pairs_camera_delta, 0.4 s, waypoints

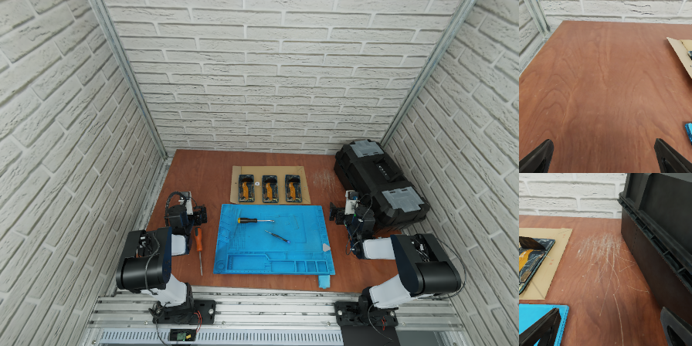R 355 136 945, 1 -48 88, 100 -3 -3, 94. L -289 149 951, -7 -38 92, 100 -3 6, 94. Camera 894, 2 -64 -77

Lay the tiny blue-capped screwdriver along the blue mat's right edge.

L: position x=+32 y=-3 z=-18 rotation rx=-4.4 ry=+7.5 rz=+9.1 grip=-56
